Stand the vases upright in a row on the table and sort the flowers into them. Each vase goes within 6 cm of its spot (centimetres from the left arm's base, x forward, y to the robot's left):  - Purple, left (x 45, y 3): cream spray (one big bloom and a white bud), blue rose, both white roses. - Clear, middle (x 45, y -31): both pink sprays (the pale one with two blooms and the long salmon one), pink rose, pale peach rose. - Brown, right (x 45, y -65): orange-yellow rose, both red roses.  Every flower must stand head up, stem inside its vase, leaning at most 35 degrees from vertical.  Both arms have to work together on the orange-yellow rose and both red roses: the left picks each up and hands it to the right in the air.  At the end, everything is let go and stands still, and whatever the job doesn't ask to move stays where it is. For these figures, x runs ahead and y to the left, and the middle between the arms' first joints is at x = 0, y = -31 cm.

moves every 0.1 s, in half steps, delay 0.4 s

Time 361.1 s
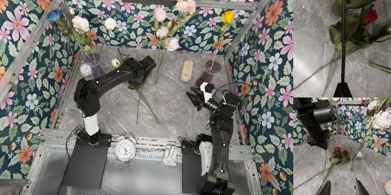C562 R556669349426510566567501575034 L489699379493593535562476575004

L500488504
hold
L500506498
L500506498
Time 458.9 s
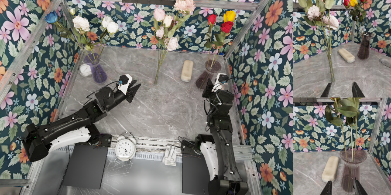C562 R588668366512514598599501488031 L493667358572508569570500428029

R500478500508500497500
R498482500
R500488500
R500490500
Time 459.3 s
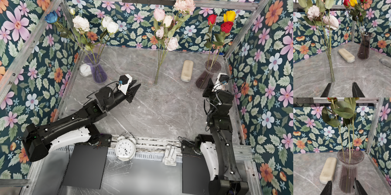C562 R589667366515512598599501485031 L493667358572508569570500428029

R498492500
R498492500
R500494500
hold
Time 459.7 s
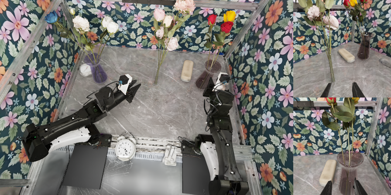C562 R589666366515510598599501485031 L493667358572508569570500428029

hold
hold
hold
hold
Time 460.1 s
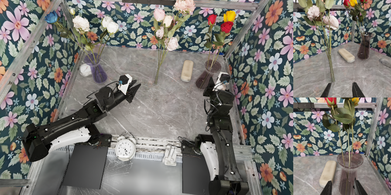C562 R589664366515509599599501485031 L493667358572507569570500428029

hold
hold
hold
hold
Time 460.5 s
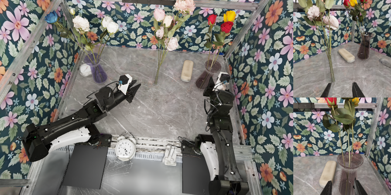C562 R589664366514509599599501486031 L493667358572507569570500428029

hold
hold
hold
hold
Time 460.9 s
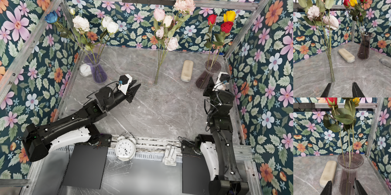C562 R589664366514509599599501486031 L493667358572507569570500428029

hold
hold
hold
hold
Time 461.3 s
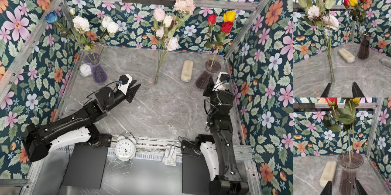C562 R589664366514509599599501486031 L493667358572507569570500428029

done
